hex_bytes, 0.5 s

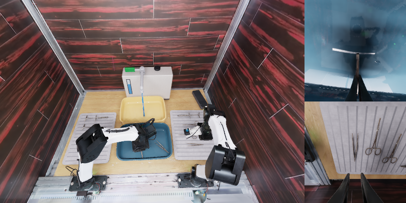R 297 768 344, 2 100 -1, 0 1 100, 24. L -77 877 307, -1 100 -3, 98 2 20, 4. Camera 894, 0 77 63, 100 0 0

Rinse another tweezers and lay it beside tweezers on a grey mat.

800800800800800800BEF801804573801802801FFF
